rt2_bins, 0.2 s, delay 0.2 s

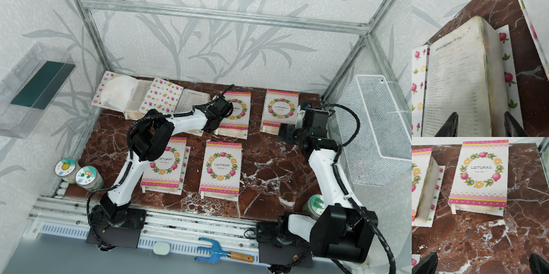R 341 -321 188, 70 -3 -72, -5 -100 0, 93. L 482 41 69, 72 28 -64, -19 -80 -56, 45. Camera -183 -19 918, 54 3 -84, 9 -100 2

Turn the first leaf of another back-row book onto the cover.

0 128 128 128 128 128 128 0 129 129 144 128 128 128 134
